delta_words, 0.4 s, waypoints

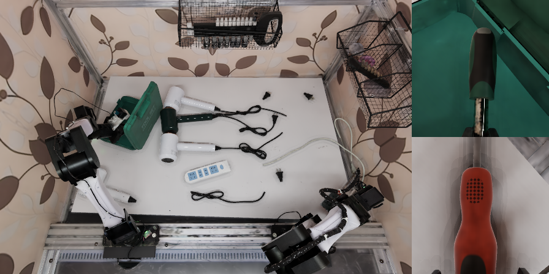R 460 906 189, 27 92 27, 71 0 -71, 52. L -359 911 530, 59 66 47, 59 4 -81, 10. Camera 946, -1 88 47, 100 2 0

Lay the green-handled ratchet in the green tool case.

R right 2 down 16 away 4 cw 1 open 1 L right 1 down 17 near 4 tipnear 2 tipright 1 close 10
